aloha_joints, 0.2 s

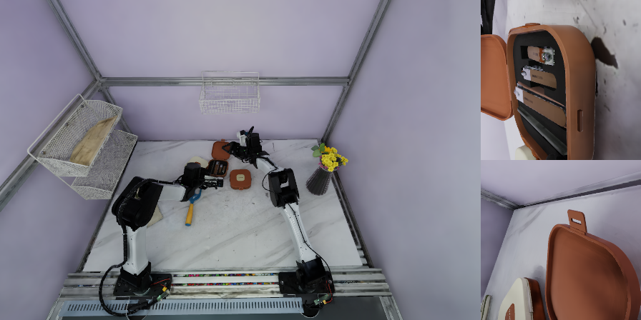R joints 17 157 130 2 -43 40, 624 5 59, 44 84 -32, 33 -48 -81, 68. L joints -22 119 61 25 0 86, 489 101 30, 77 -32 -55, -54 14 -83, 0. Camera -119 -56 883, 63 -1 -78, -1 -100 0
[-0.389, 2.081, 1.062, 0.435, 0.002, 1.498, 0.00, 0.293, 2.747, 2.261, 0.039, -0.744, 0.704, 0.71]

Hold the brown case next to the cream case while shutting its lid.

[-0.392, 2.077, 1.055, 0.406, -0.002, 1.497, 0.00, 0.302, 2.677, 2.248, 0.008, -0.772, 0.664, 0.72]
